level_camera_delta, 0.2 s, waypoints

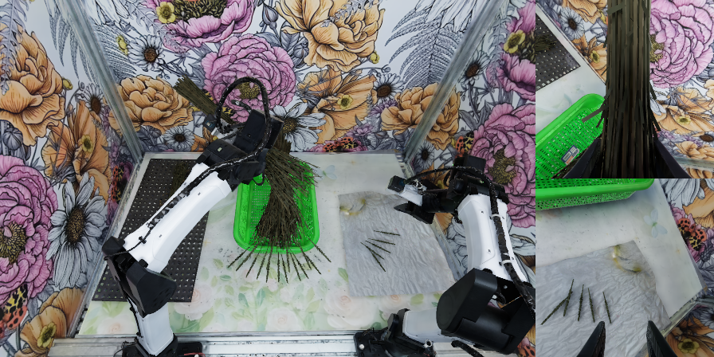R 392 639 472, -34 77 53, 40 -40 83, 37. L -45 487 550, -12 46 88, 60 -67 44, 46. Camera 865, 2 76 65, 100 -2 0

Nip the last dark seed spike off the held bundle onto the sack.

R502506502506517512501 L450540480478528507458
